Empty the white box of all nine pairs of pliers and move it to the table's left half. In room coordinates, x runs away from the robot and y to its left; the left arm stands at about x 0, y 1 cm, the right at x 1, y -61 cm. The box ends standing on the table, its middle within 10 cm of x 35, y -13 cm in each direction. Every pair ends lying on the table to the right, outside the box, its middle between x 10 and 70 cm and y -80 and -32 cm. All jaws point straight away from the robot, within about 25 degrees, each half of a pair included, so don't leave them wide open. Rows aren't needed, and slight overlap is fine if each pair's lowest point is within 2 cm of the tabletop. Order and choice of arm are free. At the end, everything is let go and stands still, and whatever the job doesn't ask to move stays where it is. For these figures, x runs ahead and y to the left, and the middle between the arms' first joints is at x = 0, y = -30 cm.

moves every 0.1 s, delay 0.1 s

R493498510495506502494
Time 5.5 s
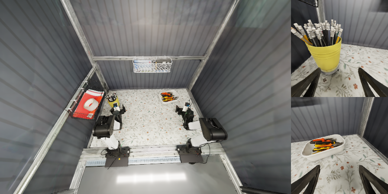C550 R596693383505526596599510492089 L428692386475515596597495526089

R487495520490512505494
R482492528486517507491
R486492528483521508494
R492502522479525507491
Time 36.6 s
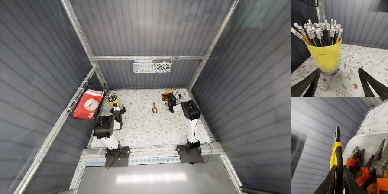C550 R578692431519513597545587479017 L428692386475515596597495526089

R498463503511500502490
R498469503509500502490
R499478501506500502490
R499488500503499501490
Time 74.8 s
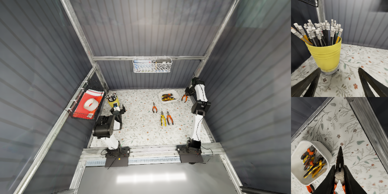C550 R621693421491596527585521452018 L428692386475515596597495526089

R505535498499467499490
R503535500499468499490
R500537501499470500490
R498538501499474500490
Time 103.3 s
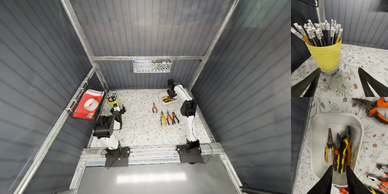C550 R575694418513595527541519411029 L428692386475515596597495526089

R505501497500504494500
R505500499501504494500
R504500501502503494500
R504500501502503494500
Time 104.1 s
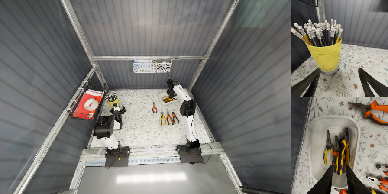C550 R576694418519595525539517409029 L428692386475515596597495526089

hold
hold
hold
R503511504499504503500
R506521508499507506500
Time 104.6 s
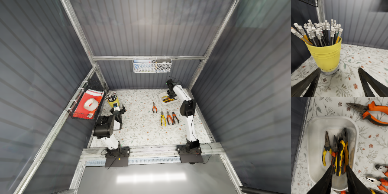C550 R577694417520595525538516409029 L428692386475515596597495526089

R507528510498509508500
R505524509499507508500
R503518509500505507500
R500512509502502505500
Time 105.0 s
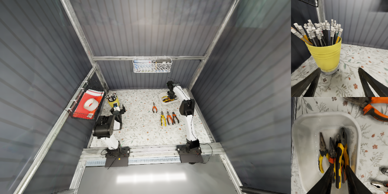C550 R579702418519596520531514406029 L428692386475515596597495526089

R498513508501501504500
R498516506500500504500
R499517504499500503500
R500516503499500503500
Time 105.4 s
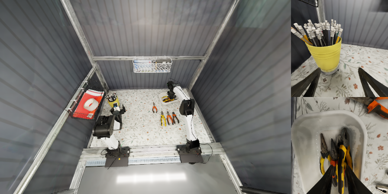C550 R579704420517596522530516406029 L428692386475515596597495526089

R501515504
R502515504
R501514503
R500511502499499503500
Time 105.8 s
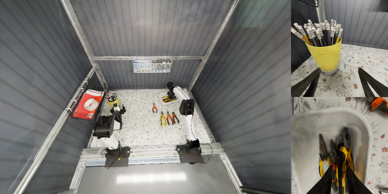C550 R580707421517596522529516406029 L428692386475515596597495526089

R499509501499499503500
R499507501499499503500
R499506501
R499506500
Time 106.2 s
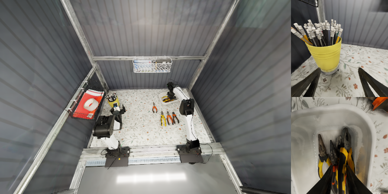C550 R580708421517596522529517406029 L428692386475515596597495526089

R500505500
R500504500
R499503500
hold
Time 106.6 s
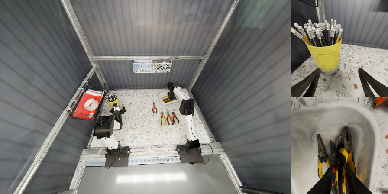C550 R580709422515597522528517406029 L428692386475515596597495526089

hold
hold
R500498500
R500498500
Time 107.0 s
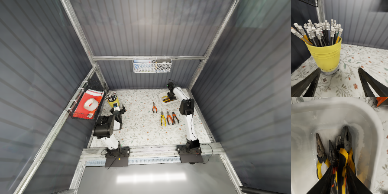C550 R580710421514597521529516406029 L428692386475515596597495526089

R500498500
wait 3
R500498500501500500470
R500498500501500500470
R499497503502500500483
R499497502501500500484
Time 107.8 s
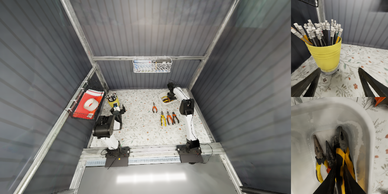C550 R580710421515597520528515405017 L428692386475515596597495526089

R500497502501500500484
R500497502501500500484
R500478504505500495490
R500458506509500490490
R502439507513501486490
R503421509516502482490
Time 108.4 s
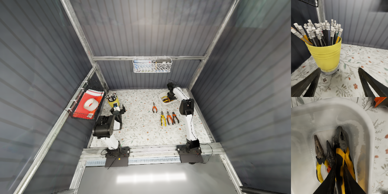C550 R580709421517596521529516406016 L428692386475515596597495526089

R504428507514502486490
R507431501513502484490
R509443493510502482490
R508450486505498478490
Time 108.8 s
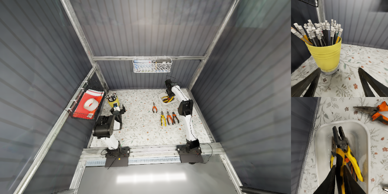C550 R577696425526590533534524409016 L428692386475515596597495526089

R506451483501493475490
R504454480497490473490
R504456477495488471490
R505460475494487470490
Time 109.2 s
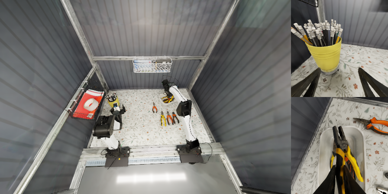C550 R574691423539585537544518412016 L428692386475515596597495526089

R506465474492487470490
R507465473492487470490
R505462476494487470490
R504460479496487471490
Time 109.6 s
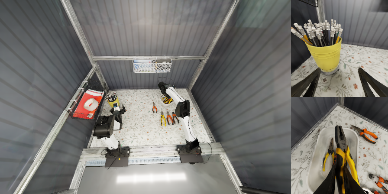C550 R572691417552578534560495420016 L428692386475515596597495526089

R503458482498487471490
R503457484499487471490
R503457485500486471490
R502456488502487473490
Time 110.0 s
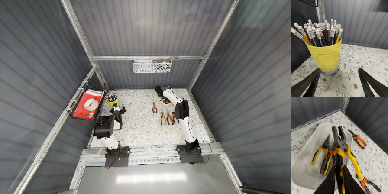C550 R569691410563569535568472433016 L428692386475515596597495526089

R502456491503489476490
R502456495505491479490
R505458498507494484490
R506460497506495484490
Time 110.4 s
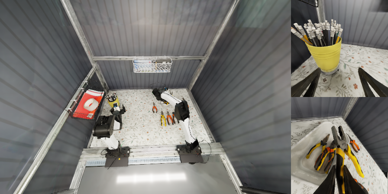C550 R567689406569560540571456444016 L428692386475515596597495526089

R505461497506495485490
R502460495506494484490
R501461494506493483490
R502461496507495486490
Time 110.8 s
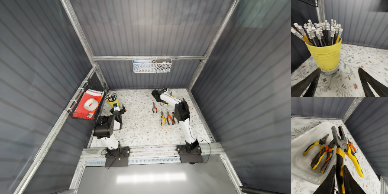C550 R567689404572555543569447451016 L428692386475515596597495526089

R504461499509497489490
R506461502510499492490
R507462501510500493490
R506463501510500494490
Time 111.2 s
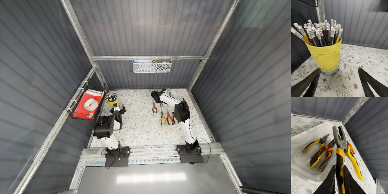C550 R566688403573552545569443455016 L428692386475515596597495526089

R506463501510501494490
R506467500509501494490
R505475500507501495490
R503485501504501496490
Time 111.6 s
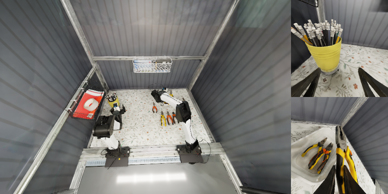C550 R567682403574547548567444452016 L428692386475515596597495526089

R501493501503501498490
R500497501
hold
R499504500
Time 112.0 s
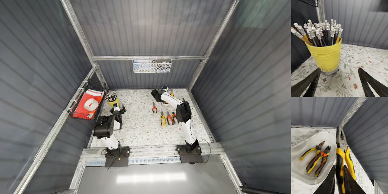C550 R568678404576543549565444449016 L428692386475515596597495526089

R499504501
R499504501
R499504501
R499504500
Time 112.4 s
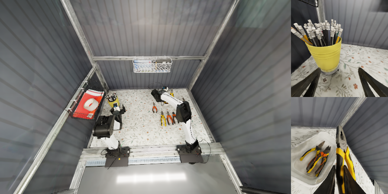C550 R568678404576543549565444449016 L428692386475515596597495526089

R500505500
R499504500
R500504500
R491506488497498501490
R482508476495497502490
R475510465494497503490
R480507468494498504490
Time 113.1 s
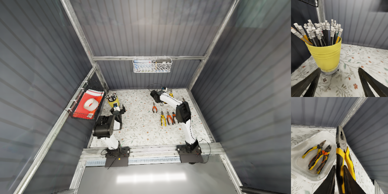C550 R564678401575543551566444451016 L428692386475515596597495526089

R483506466494499505490
R486506463493500505490
R485506457492500506490
R489502464493500505490
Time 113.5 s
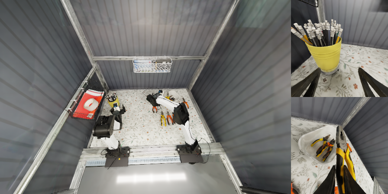C550 R556681392572547552569443456016 L428692386475515596597495526089

R487500462495500507490
R487500460496500507490
R485502455496500508490
R489501463496500506490
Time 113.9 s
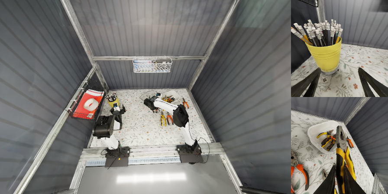C550 R549682383567551553573446459016 L428692386475515596597495526089

R488502462497500508490
R488503461497501508490
R486504456497500510490
R490502464497501508490
